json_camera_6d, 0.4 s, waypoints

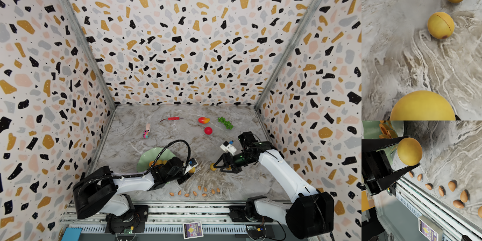R 190 231 739, -77 47 44, 64 48 60, 65. L 47 269 821, 67 9 74, 44 75 -49, 45. Camera 876, 1 -65 -76
{"right": {"position": [0.190, 0.231, 0.739], "rotation": [-0.069, -0.742, 0.667, 0.636, 0.482, 0.602], "gripper": 0.065}, "left": {"position": [0.047, 0.269, 0.821], "rotation": [0.596, -0.656, -0.463, 0.441, 0.749, -0.494], "gripper": 0.045}}

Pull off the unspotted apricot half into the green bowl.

{"right": {"position": [0.124, 0.223, 0.739], "rotation": [-0.289, -0.714, 0.637, 0.559, 0.414, 0.718], "gripper": 0.065}, "left": {"position": [0.047, 0.276, 0.763], "rotation": [0.321, -0.613, -0.722, 0.358, 0.784, -0.507], "gripper": 0.043}}
